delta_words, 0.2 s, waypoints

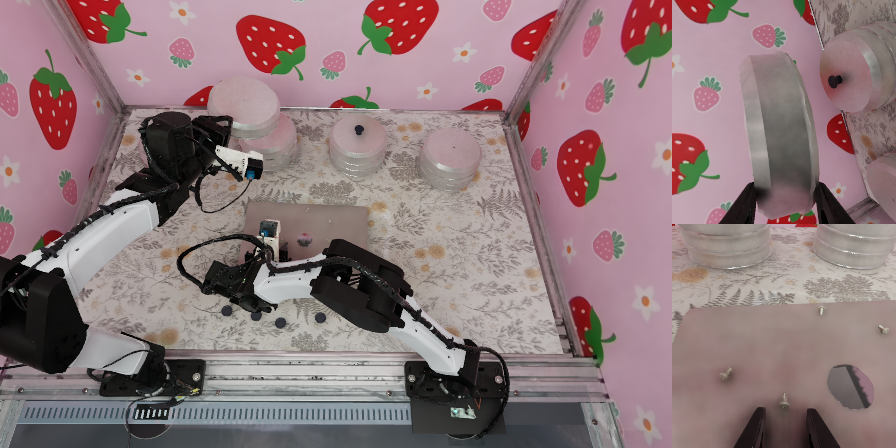R -119 862 434, 18 46 87, 98 -4 -18, 29. L -216 630 585, 27 34 90, -34 91 -24, 41. Camera 891, 1 87 50, 100 -2 0

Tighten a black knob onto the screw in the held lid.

R up 7 away 7 tipaway 3 cw 2 tipleft 2 close 1 L left 1 tipaway 0 close 11
